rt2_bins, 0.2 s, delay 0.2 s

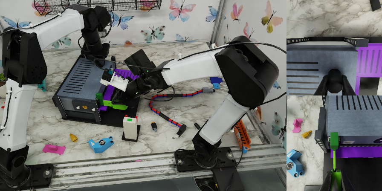R 217 -12 121, 21 70 -68, 96 -28 2, 17. L 419 51 147, 25 -3 -97, -25 -97 -3, 24. Camera -307 -70 685, 69 -6 -72, -10 -100 -1

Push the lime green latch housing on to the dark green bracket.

0 126 129 128 128 128 128 255 128 128 128 128 128 128 255
